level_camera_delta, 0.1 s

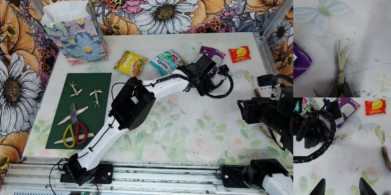R 315 542 246, -9 67 74, 99 0 12, 46. L 254 688 396, 63 75 20, 30 0 -96, 10. Camera 702, -6 89 45, 100 6 0

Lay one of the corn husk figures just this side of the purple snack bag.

R500500500500500500499 L500500500500500500498
